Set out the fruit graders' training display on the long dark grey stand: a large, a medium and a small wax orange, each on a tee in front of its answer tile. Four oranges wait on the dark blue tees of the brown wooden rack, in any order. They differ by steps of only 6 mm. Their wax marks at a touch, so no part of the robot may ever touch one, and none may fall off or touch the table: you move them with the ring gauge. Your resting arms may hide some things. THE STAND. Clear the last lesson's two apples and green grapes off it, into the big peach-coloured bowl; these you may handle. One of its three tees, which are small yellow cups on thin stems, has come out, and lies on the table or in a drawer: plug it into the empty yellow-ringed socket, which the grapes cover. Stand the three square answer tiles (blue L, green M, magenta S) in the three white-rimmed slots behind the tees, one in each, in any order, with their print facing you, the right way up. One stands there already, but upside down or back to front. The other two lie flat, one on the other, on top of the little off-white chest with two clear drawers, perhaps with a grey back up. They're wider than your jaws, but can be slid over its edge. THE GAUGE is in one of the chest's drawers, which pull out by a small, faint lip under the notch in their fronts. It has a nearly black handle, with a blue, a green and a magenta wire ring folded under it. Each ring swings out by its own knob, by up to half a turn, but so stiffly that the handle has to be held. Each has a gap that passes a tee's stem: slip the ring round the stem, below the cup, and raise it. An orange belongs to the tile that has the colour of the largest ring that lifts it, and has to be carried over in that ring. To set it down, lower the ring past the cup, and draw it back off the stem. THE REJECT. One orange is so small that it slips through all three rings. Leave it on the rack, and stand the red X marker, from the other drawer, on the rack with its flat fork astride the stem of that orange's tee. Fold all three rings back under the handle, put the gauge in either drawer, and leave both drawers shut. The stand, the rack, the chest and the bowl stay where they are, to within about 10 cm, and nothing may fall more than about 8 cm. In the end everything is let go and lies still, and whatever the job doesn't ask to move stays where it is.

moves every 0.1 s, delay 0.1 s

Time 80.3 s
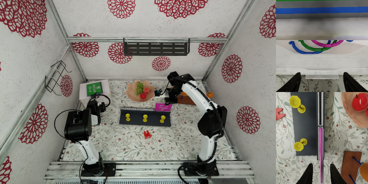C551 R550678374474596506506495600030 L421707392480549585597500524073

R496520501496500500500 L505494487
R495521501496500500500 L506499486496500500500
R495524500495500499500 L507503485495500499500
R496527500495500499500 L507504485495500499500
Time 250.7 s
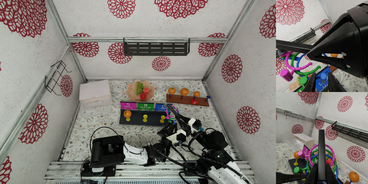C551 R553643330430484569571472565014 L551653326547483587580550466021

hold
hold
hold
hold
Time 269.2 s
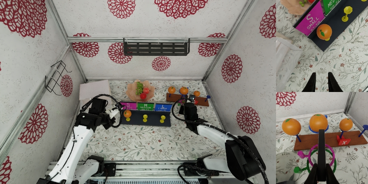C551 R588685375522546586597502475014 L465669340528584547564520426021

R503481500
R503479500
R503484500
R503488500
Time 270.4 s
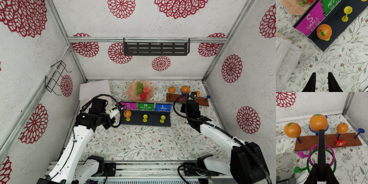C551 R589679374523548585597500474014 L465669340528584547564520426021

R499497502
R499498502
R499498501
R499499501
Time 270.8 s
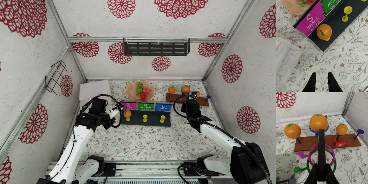C551 R589678374523547585597499474014 L465669340528584547564520426021

R499499501
R499499501
R499499501
hold
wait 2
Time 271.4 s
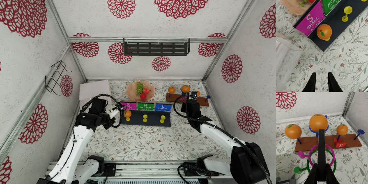C551 R589678375522547585597500475014 L465669340528584547564520426021

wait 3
R499499497
R498497495
R498492487
R499489481
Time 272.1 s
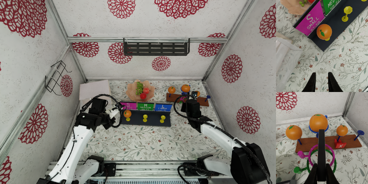C551 R589676375522546586597501475014 L465669340528584547564520426021

R500484472498498500490
R500482466496497500490
R501480463495493499490
R499479463494488498490
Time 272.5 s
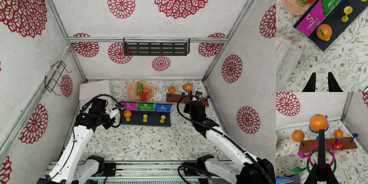C551 R590667368520542589597503477014 L465669340528584547564520426021

R496483466493482497490
R494488468491479496490
R491494472490476495490
R486498474490472495490
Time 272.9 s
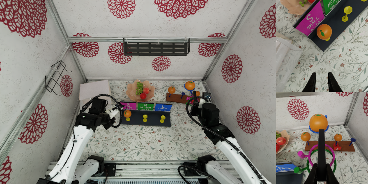C551 R590655359510539592599504488014 L465669340528584547564520426021

R482502477491470496490
R480503478492468496490
R476503480493466497490
R475503481494465498490
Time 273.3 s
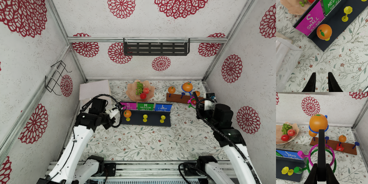C551 R590650353490542590599500511014 L465669340528584547564520426021

R474503482495464498490
R474505483495463499490
R475507483495462500490
R476510483494461501490
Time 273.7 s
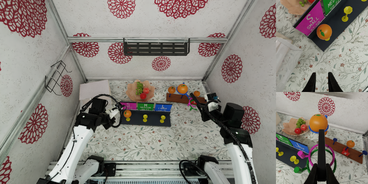C551 R588647349469543585593496537014 L465669340528584547564520426021

R477511481495459502490
R478511480495458503490
R479515479496459504490
R479520478496459505490
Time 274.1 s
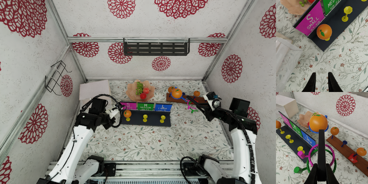C551 R588649349446549569577494564014 L465669340528584547564520426021

R477526478496461507490
R477529479496464508490
R478533482496469510490
R479534485497473510490
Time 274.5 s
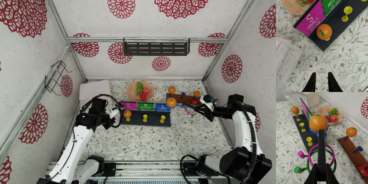C551 R587659349429553546550493586014 L465669340528584547564520426021

R481531491497479511490
R482531494496484511490
R482528493494490512490
R483527493493494512490
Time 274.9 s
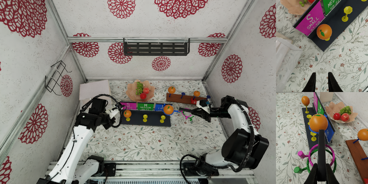C551 R587670350422554532532490594014 L465669340528584547564520426021

R484521492492497512490
R484518492492498512490
R484513491491499513490
R484509489490499513490
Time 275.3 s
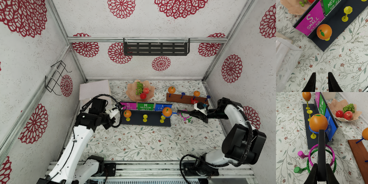C551 R586677352422554531529488595014 L465669340528584547564520426021

R484505488489499513490
R483502486489499513490
R482501485488499514490
R482501484488500514490
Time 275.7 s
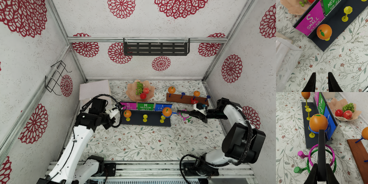C551 R587679353422554532529486595014 L465669340528584547564520426021

R482501484488500514490
R484500485489500513490
R489497489491500510490
R492495491492501508490
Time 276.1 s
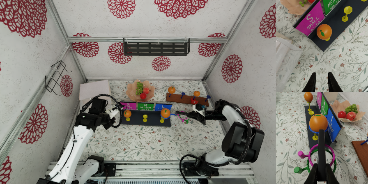C551 R584680351418550529528492596014 L465669340528584547564520426021

R495496493494501505490
R497498495496500503490
R499500497
R500501498
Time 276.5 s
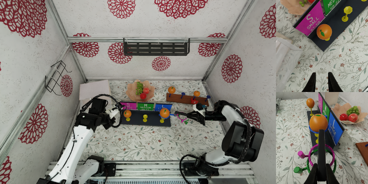C551 R582679349415546527529499596014 L465669340528584547564520426021

hold
hold
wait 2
R501502501
R501503501
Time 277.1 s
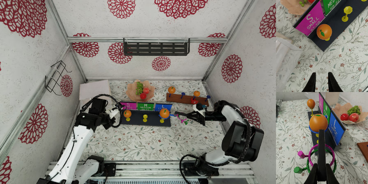C551 R582679349415546526529500596014 L465669340528584547564520426021

R501505501
R501508501
R501511502
R501514503
R502516503
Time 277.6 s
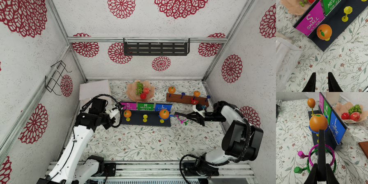C551 R582681348415546525529502596014 L465669340528584547564520426021

R502517503502500498490
R502517504502500498490
R502517504503500497490
R503518503502499496490
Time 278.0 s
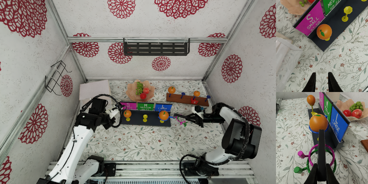C551 R582685348415546525529502596014 L465669340528584547564520426021

R504518502502498495490
R505518502501498494490
R506518500501497493490
R507517499501497492490
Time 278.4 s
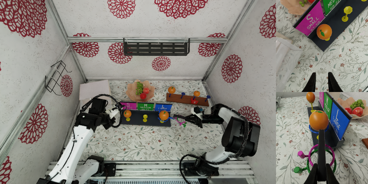C551 R582689349415546525529501596014 L465669340528584547564520426021

R507515498501497492490
R508515498501497491490
R508516497500497491490
R508517497500497491490
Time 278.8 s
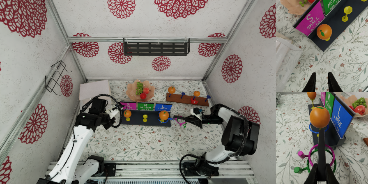C551 R582691348415548523526500596014 L465669340528584547564520426021

R508516498500497492490
R508514498500497492490
R508512498500498493490
R507510499500498493490
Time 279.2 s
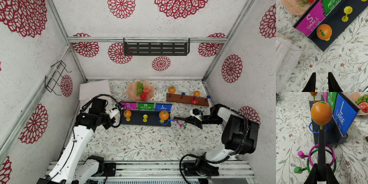C551 R583693348416550521524499597014 L465669340528584547564520426021

R507508499500499494490
R506508499499499494490
R507507499499500494490
R505506500499500495490
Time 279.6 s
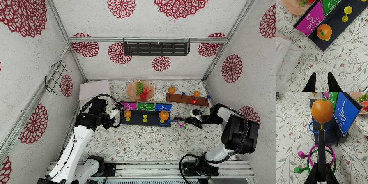C551 R583694347417551521523499597014 L465669340528584547564520426021

R504504501500500497490
R502502501
hold
hold
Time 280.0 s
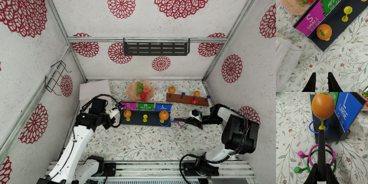C551 R584696347419555519522498597014 L465669340528584547564520426021

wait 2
R501499501
R503499501
R506499501500503500490
R509499502500504500490
R513498502500505500490
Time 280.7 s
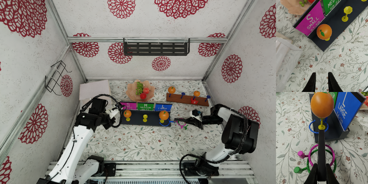C551 R585696347419555521524499597014 L465669340528584547564520426021

R515498502500506500490
R515498500500507500490
R514498498500507500490
R511497493499506500490
